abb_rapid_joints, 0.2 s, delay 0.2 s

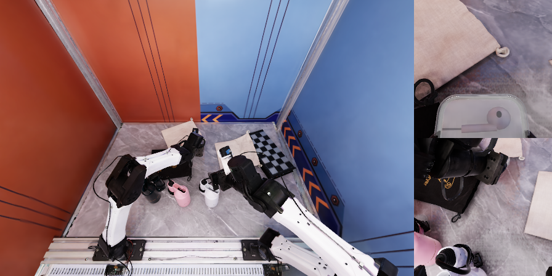R joints 41 57 54 -37 6 13, 244 -115 236, 66 42 -62, 47 -88 -10, 93. L joints -38 125 92 -14 -20 -20, 483 5 77, 72 -11 -69, -17 -99 -2, 57. Camera -55 -63 793, 65 0 -76, 0 -100 -1
T_ROB_R: MoveAbsJ [41.1,56.7,54.4,-36.7,6.1,12.8], vmax, fine, tool0;
T_ROB_R: g_MoveTo 93.0;
T_ROB_L: MoveAbsJ [-37.9,125.3,91.9,-13.8,-20.5,-19.9], vmax, fine, tool0;
T_ROB_L: g_MoveTo 57.5;

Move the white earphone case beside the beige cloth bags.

T_ROB_R: MoveAbsJ [37.7,66.9,60.0,-40.0,7.2,14.9], vmax, fine, tool0;
T_ROB_R: g_MoveTo 93.3;
T_ROB_L: MoveAbsJ [-42.6,134.2,93.8,-4.1,-20.2,-19.0], vmax, fine, tool0;
T_ROB_L: g_MoveTo 52.5;
